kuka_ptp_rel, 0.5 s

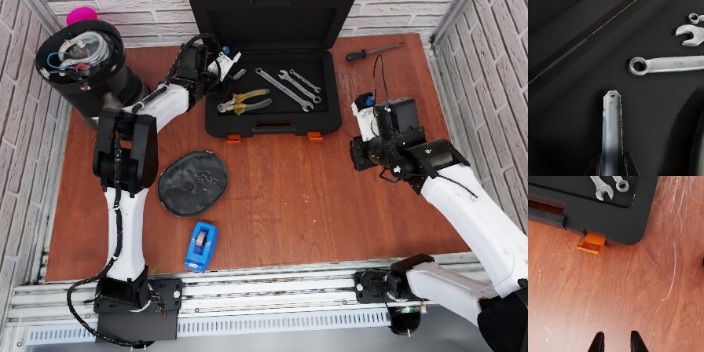R joints 16 70 53 -39 0 0, 306 -217 165, 53 16 -83, 28 -96 -1, 18. L joints -15 139 102 -7 19 23, 585 89 46, 57 -50 -65, -70 -71 -8, 14. Camera -21 19 856, 35 -2 -94, -4 -100 1

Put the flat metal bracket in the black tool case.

R: GRIP(19.1)
L: PTP_REL {A1 -0.13, A2 1.85, A3 -0.77, A4 2.47, A5 0.03, A6 -0.09}
L: GRIP(7.9)
